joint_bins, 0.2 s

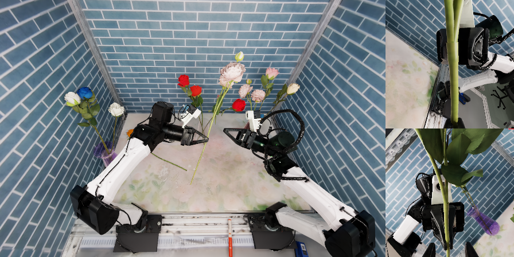R joints 23 58 44 32 -47 62, 239 -72 411, 32 93 21, 67 -7 -74, 28. L joints -28 77 79 -32 65 -17, 217 16 391, -11 -97 -21, -72 -7 69, 4. Camera -145 73 876, 65 -2 -76, -1 -100 1

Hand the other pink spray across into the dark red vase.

142 139 139 124 141 122 76 128 128 128 128 128 128 0
